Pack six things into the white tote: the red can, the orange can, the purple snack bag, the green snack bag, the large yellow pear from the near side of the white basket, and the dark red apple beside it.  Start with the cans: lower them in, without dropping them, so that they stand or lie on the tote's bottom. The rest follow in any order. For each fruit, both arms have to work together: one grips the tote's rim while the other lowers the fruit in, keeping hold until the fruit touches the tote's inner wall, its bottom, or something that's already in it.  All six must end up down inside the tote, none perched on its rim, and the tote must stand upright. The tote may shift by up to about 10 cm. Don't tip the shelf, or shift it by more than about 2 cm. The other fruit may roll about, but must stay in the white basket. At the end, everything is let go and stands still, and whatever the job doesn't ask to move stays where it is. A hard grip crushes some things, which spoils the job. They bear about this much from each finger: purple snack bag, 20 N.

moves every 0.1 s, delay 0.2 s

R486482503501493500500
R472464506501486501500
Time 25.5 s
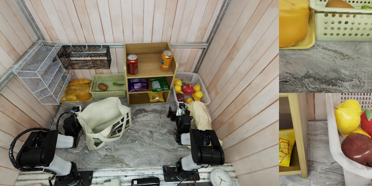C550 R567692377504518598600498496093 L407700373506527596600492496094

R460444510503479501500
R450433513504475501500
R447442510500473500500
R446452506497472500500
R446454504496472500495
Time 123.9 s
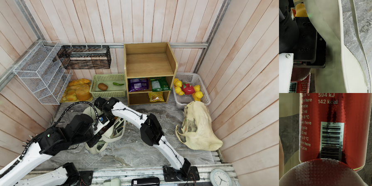C550 R448701344472595492435487575082 L452668320539580546565512425005

R504429510508495515500 L505489501502501495518
R504425512508496516500 L505489500502499494517
R505430510508496515500 L505488501502499493509
R508426509508499517500 L505467495503495493507
R512427508507502516500 L504447487503491493507
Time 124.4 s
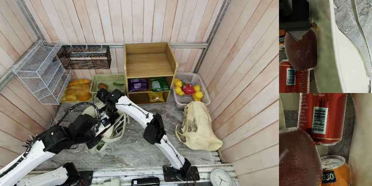C550 R450685347463593494433478571082 L451671319534585541559514421034

R515426510508507518500 L497446494505487492500
R517423513509510520500 L489459507505484491500
R519432513507512519500 L479479516504481493500
R521435518509514519500 L478483519506482493500
R520441523511516519500 L480480521509484491500
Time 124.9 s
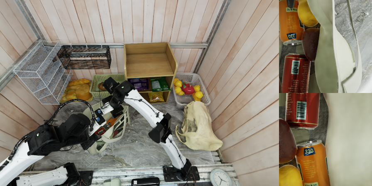C550 R457667351452588501440466572082 L448660315533583544567512427040

R520446524512516518500 L482480523510486490500
R522447528516515517500 L482482524510487490500
R525449532519514515500 L485485525510489491500
R528452534520514512500 L488485525510491491500
R531458536522513511505 L490483527511492491500
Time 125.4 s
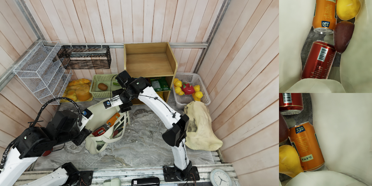C550 R469656356445582513456458579082 L435657320524581553583511445040

R532465536523512510505 L489482528513492491500
R533470535524511509500 L489481529514493491500
R532472536527511509500 L488481529514493492500
R531475535529510509500 L488479531515493492500
R530476534529510508500 L488479531515493493500
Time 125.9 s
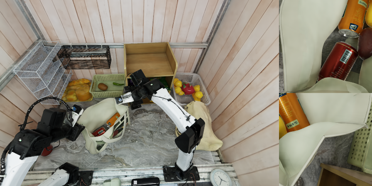C550 R484656365446579530468448579086 L424658325518578559592508462040

R530474536531511509505 L486478531516493494500
R530472537532512509505 L485477532516493495500
R531472536532512509500 L484477532517493495500
R529469542533512509500 L483477533517492496500
R526467546533512508500 L481477533517492496500
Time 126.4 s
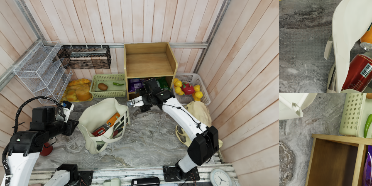C550 R499665371450572548477436573090 L415657331511574566598505479040

R522466547532511508500 L482477533517493497500
R514461540528509508500 L488477529516496498500
R507459537525507507500 L490477528515497499500
R500459535523505507500 L489477528515496500500
R499466534520505506500 L486478528515495500500
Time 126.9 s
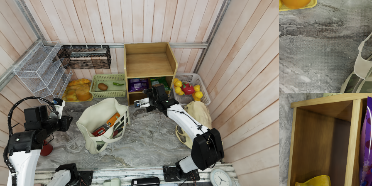C550 R509671380455562564485424563090 L407655336505569572600502492040

R500474532517505505500 L488479526514496500500
R500476529515505505500 L489479524514496499500
R501474526515504505500 L492478523513497499500
R501472525515504505500 L493478521513497500500
R501472524514504504500 L493478522513498500500
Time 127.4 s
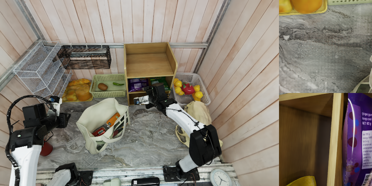C550 R509671387455556570488419557090 L402655340500568574600501499040

R500473523514504504500 L492478521513497500500
R500473522513504504500 L492479521513497500500
R501470520514504505500 L495479519513499500500
R501468518513504505500 L497480518512499500500
R501467517513504505500 L498480517511500501500
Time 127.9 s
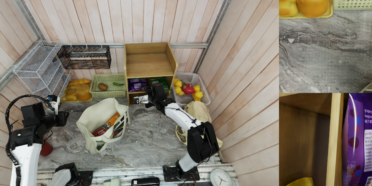C550 R509673390456555571488418556090 L400655341498566575600500502040

R501468516513504504500 L499480516511500501500
R501468516513504504500 L498481516511500501500
R501468516512503504500 L498480516511500501500
R500470514511503504500 L498481515511500501500
R500473512510502504500 L499484513509501501500
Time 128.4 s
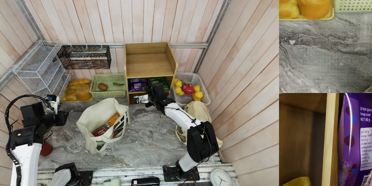C550 R509672391456553573489417554090 L399654342497565576600500503040

R499476510508501504500 L499487510507501501500
R499482507506501503500 L500491507505500501500
R499489503504500502500 L500494504503500501500
R499496501 L499497501
hold
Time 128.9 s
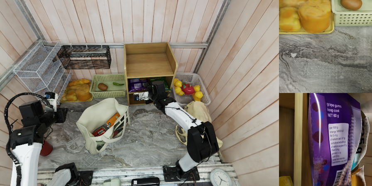C550 R509665394456545578493412547090 L398650346497559581600500503040

R499501498
R500502498
R500502498
R500502498
R500502498
R500502498
R500502498
R500502498
R500502498
R500502498
R500502498
R500502498
R496514505
R491527513499500501500
R485531524
R479533533498500502500
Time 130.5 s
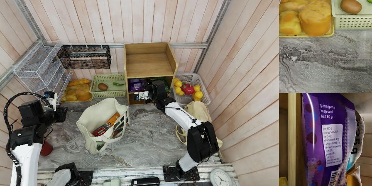C550 R509665395456543579494411545090 L398649346497557582600500503040

R477522536
R477502539503500503500
R476491538506499503500
R477491533506499502500
R480498525504499501500
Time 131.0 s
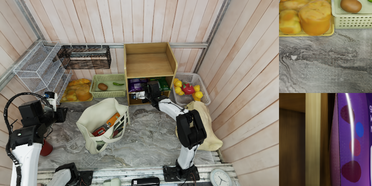C550 R504678406457548576494414551090 L399650346497558581600500503040

R485504514500499500500
R489506507497500500500
R491508503496500500500
R491512501494500499500
R492516500494500498500
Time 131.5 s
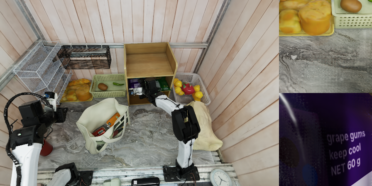C550 R500677413456545577496413549090 L399650346497558581600500503040

R492518500494500498495
R493517500495500498495
R493519500494501498495
R493523499493501497500
R494524498493500497500
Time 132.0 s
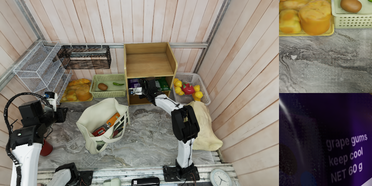C550 R500678413456547576496414551086 L399650346497558581600500503040

R494524498493500497500
R495524498493500497500
R495523498494500497500
R495523498494500496500
R495523498494500496500
R495523498494500496500
R496521497494500497500
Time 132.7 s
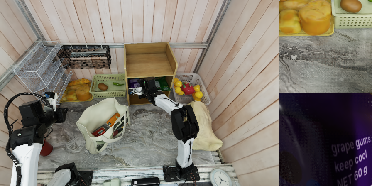C550 R499678413456548576497414552085 L399650346497558581600500503040

R497519495494500497500
R499517495494500497500
R501516495495500497500
R502515495495500498500
R502515495495500498500
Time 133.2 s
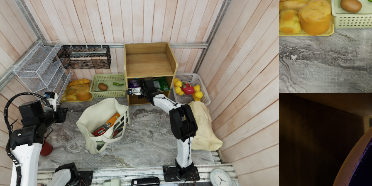C550 R498680414457549576496415552085 L399650346497558581600500503040

R502513495496500498500
R502513496496500498500
R502512496496500499500
R501511497497500499500
R501510497497500499500
R501510497497500499500
R501510497497500499500
R501509497
R501509497
R501510497
R501509497
R501510497
R501509497
R501509497
R501509497
R501509497
R501508496497499499495
R501508494497499499495
R501507491497500499495
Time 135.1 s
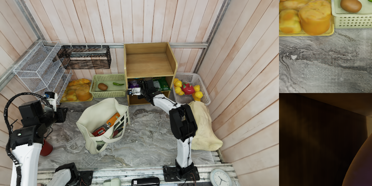C550 R498681414457549576496415553084 L399650346497558581600500503040

R501507488496499498495
R502507484495499498495
R502507480495499498495
R502506477494500498495
R502506477494500498495
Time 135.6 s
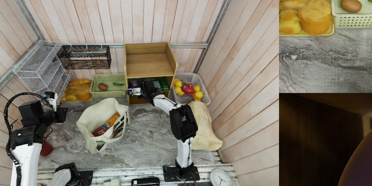C550 R498680413457548576497415552077 L399650346497558581600500503040

R502506478494500498495
R503506478494500498495
R503506478494500498495
R503506478494500498495
R503505478494500498495
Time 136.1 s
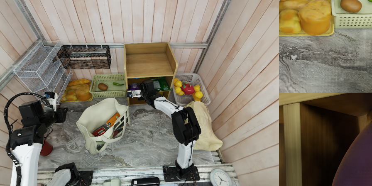C550 R498679408457549576497415553069 L399650346497558581600500503040

R503505477494500498495
R503505477494500498495
R504505477494500498495
R503506481494500498495
R503506484495500498495
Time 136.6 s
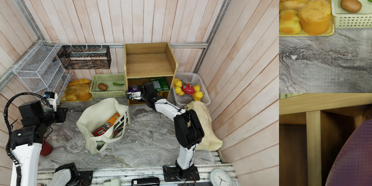C550 R498679402458550576497416554062 L399650346497558581600500503040

R503505487495500498495
R503505488495499498495
R503505489495499498495
R503505489495499498495
R503505489495499498495
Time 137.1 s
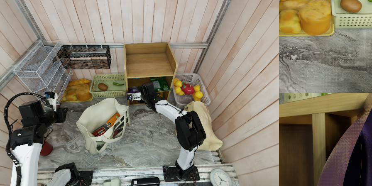C550 R498678400458550576497416554055 L399650346497558581600500503040

R503504489494499498495
R503504489494499498495
R503503490495499498495
R503503490495499498495
R502502491495499498495
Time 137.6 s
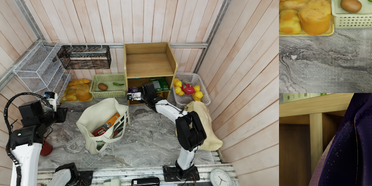C550 R498677400458550576497416554048 L399650346497558581600500503040

R502501491496499498495
R502501491496499498495
R502501492496499498495
R502501492496499498495
R502502492496499498495
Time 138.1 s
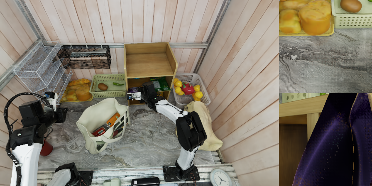C550 R498676400458550576497416554041 L399650346497558581600500503040

R502502491496499498495
R502503491496499498495
R502503491496499498495
R502504491496499498495
R502505491496499498495
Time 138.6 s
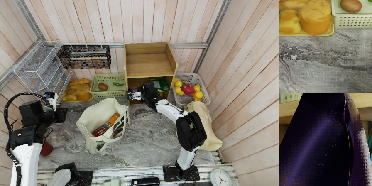C550 R498676400458550576497416554034 L399650346497558581600500503040

R502505492496499498495
R502505492496499498495
R502504492496499498495
R502504492496499498508
R502504492496499498500
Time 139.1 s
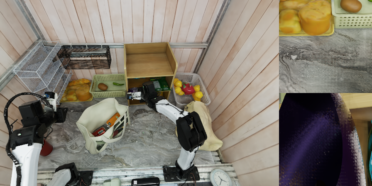C550 R498676400458550576497416554030 L399650346497558581600500503040

R502504492496499498500
R502504492496499498500
R502504492496499498500
R502504492496499498500
R502504492496499498500
R502504492496499498500
R502504492496499498500
R502504492496499498500
R502504492496499498500
R502504492496499498500
R502504492496499498500
R502504492496499498500
R502504492496499498500
R502504492496499498500
R502504492496499498500
R504489481496499498500
R506474469496499498500
R508456457496499498500
R509435454
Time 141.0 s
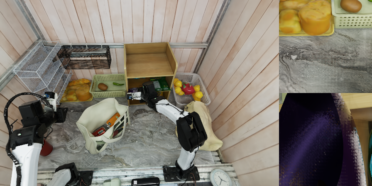C550 R499676398458553574496417556031 L399650346497558581600500503040

R507433472506501504500
R504429493514502508500
R500428511519502511500
R497428517522502511500
R496427518522501511500
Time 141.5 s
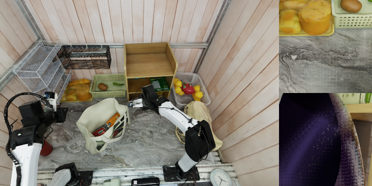C550 R502678381464571560486432572031 L399650346497558581600500503040

R496427518523501511500
R495428518523501511500
R484423501519498510500
R473426485513494508500
R463442476506492505500
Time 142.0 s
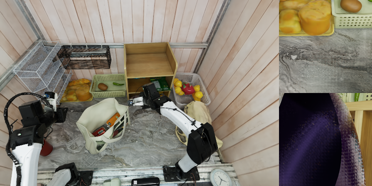C550 R503670381462566565489427568031 L399650346497558581600500503040

R462462473500491502500
R466480476497493500500
R466490481495494498500
R461496484494494498500
R458499487493494498500
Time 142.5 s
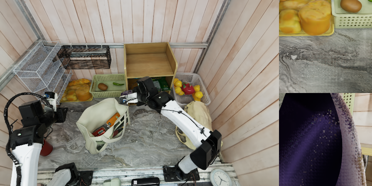C550 R490647370452560564484422561031 L399650346497558581600500503040

R457501487493494497500
R456501488493493497500
R455502488494493497500
R455505487493492497500
R454507486492492496500
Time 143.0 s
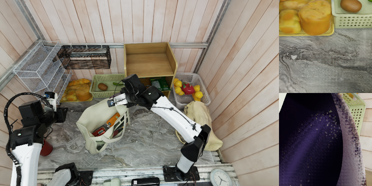C550 R475643362448567554472428563031 L399650346497558581600500503040

R454513485491490495500
R453519482489488494500
R459525481488487493500
R464536482486486493500
R470547481485484492500
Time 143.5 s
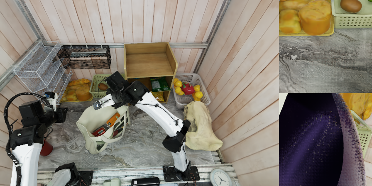C550 R459641355446573542460434564031 L399650346497558581600500503040

R475556484484485492500
R475558486485485493500
R474556489486486495500
R475558493487487496500
R475561496488489496500
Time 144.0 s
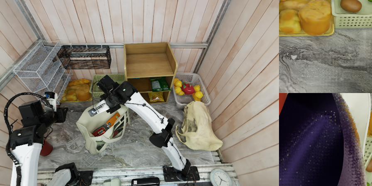C550 R453654349450584522445449566031 L399650346497558581600500503040

R477562499489490496500
R475559502492492499500
R476559504493493500500
R477556504494495501500
R478539505496496504500
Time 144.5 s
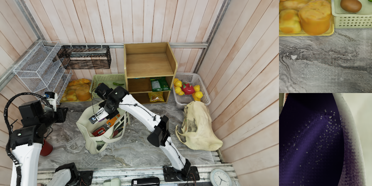C550 R450673346457590506433464566031 L399650346497558581600500503040

R479536505497497504500
R481535505497497504500
R484537504497498503500
R485536503497498502500
R486532503497498503500
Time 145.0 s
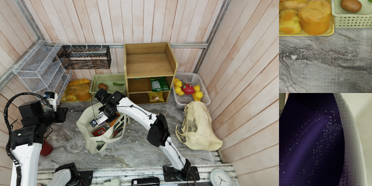C550 R447683347458591502432467565031 L399650346497558581600500503040

R486526503497498503500
R487527503497498503500
R488527502497498502500
R489530502496498502500
R490530501496498501500
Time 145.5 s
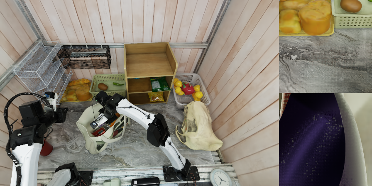C550 R446688347458591502432467565031 L399650346497558581600500503040

R490528501496498501500
R491526501496498501500
R491524500497498501500
R491522500497498501500
R492522500496499501500
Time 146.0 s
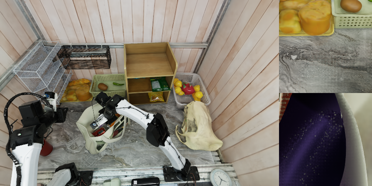C550 R445690347458591502431467565031 L399650346497558581600500503040

R492522500496499501500
R494520500497499501500
R496513500
R497503501
R497496502
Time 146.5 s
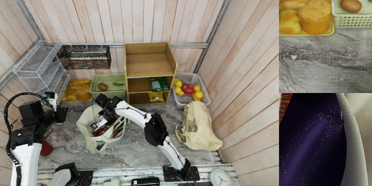C550 R444696347458591499431469565031 L399650346497558581600500503040

R499496501
R501497501
R501498500
R501498500
R501498500
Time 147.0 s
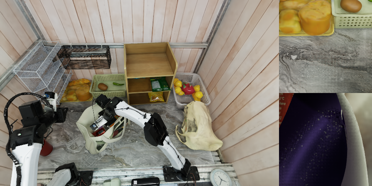C550 R443696347457590499431468565031 L399650346497558581600500503040

R501498500
R501498500
R501498500
R501498500
R501498500
R501498500
R501498500
R501498500500500500517
R501498500500500500517
R501498500500500500510
R500498499
hold
R500498499
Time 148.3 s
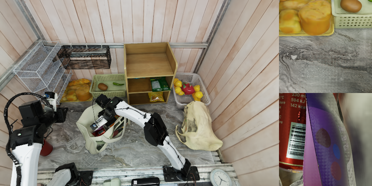C550 R443697348457590499431468565047 L399650346497558581600500503040

R502480499502501501500
R504462498503502501500
R506443498506504502500
R509432499507505503500
R515432500508507502500
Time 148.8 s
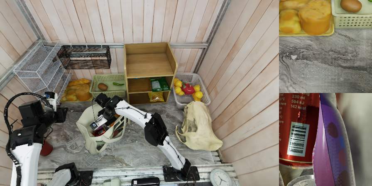C550 R443692348456590499432467565047 L399650346497558581600500503040

R518436499508509502500
R524443500508511501500
R527446502509512501500
R535448508511514502505
R542448514513517503505
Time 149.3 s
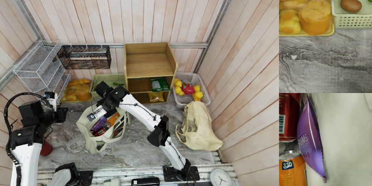C550 R447665349449585512439455565047 L399650346497558581600500503040

R547460516512517503508
R546470522512517504506
R540481526511516504500
R535487528512515504506
R533490527512514504506
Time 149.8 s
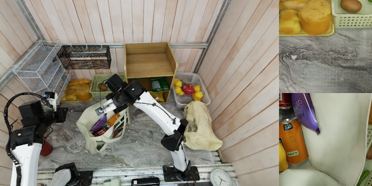C550 R464649351450582529450445567057 L399650346497558581600500503040

R535490526512513504500
R536490526513512505505
R537491526513512505505
R536495525513511504500
R535497526514510504506
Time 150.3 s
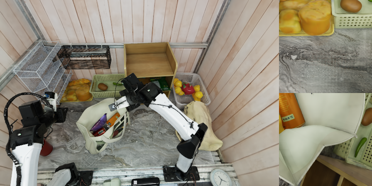C550 R481648357454578543461439569066 L399650346497558581600500503040

R535499526514510504505
R535500526514510503500
R535498527514510503505
R535498527514509503505
R536499527513509503500
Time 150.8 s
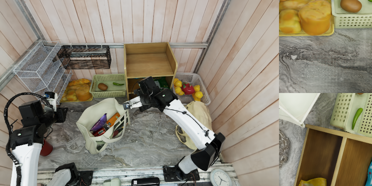C550 R499650362459573555471432568073 L399650346497558581600500503040

R536500526513509503506
R534500525513508503506
R533499524513507503500
R532499526513507503506
R533499528513507503505
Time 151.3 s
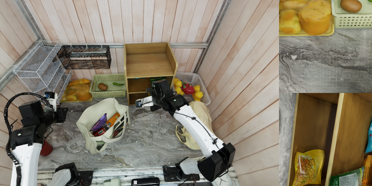C550 R516654369467567566480426564082 L399650346497558581600500503040

R532499529513506502500
R531501531513506502506
R528501533513506502506
R525501532513505502500
R516498527511503502500
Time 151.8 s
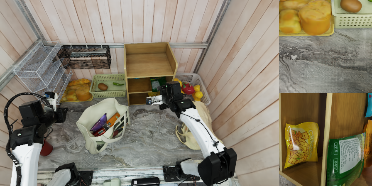C550 R532658377474561575488421560090 L399650346497558581600500503040

R510501527510502501500
R507504527508502501500
R507508527507503501500
R507508525506503501500
R506506522506502501500
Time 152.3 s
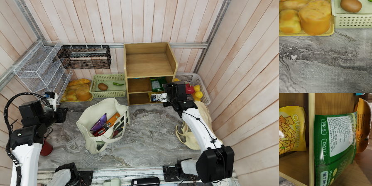C550 R540659384477554581492416554092 L399650346497558581600500503040

R505504519506502501500
R504504518505502500500
R504505517505502500500
R504506517504502500500
R505506516504502500500
